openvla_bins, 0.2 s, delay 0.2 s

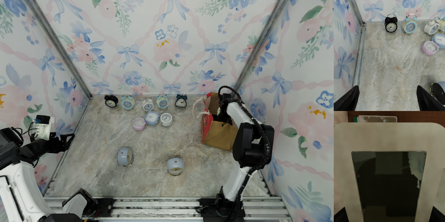R 309 100 834, 4 53 84, 97 19 -17, 86. L -459 108 598, 5 -25 97, 100 6 -4, 81. Camera 796, 0 -63 -78

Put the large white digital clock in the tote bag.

128 128 128 128 128 128 241 128 128 128 128 128 128 224
